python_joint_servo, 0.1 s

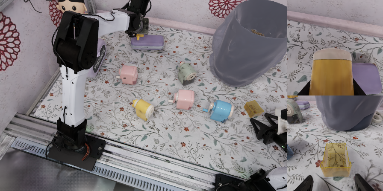R joints -42 104 19 28 -68 -52, 282 -349 25, 77 55 -31, 57 -82 -4, 65. L joints -12 122 95 -18 -17 -17, 567 236 121, 72 14 -68, 21 -98 1, 48. Camera -134 -5 695, 50 16 -85, 28 -96 -2
right.servo_j([-0.731, 1.809, 0.324, 0.487, -1.188, -0.903])
right.gripper.move(0.065)
left.servo_j([-0.205, 2.136, 1.651, -0.320, -0.295, -0.305])
left.gripper.move(0.048)

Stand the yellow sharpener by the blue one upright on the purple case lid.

right.servo_j([-0.671, 1.867, 0.293, 0.731, -1.128, -0.773])
left.servo_j([-0.197, 2.168, 1.621, -0.266, -0.294, -0.280])
left.gripper.move(0.030)
